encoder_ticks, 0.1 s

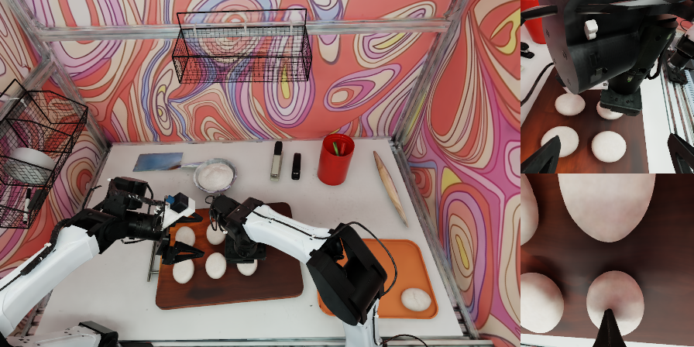R joints 50 109 82 -57 -2 45, 237 -15 67, 4 9 -99, 8 -99 -9, 0. L joints -18 71 52 -35 51 39, 237 90 200, 11 -86 -50, -97 -20 13, 98. Camera -100 -99 854, 63 5 -78, 4 -100 -4
2615,3290,2978,1394,2025,2560,0,1842,2858,2641,1655,2631,2493,98

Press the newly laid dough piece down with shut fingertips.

2617,3298,2982,1382,2041,2562,0,1842,2857,2641,1655,2631,2493,99
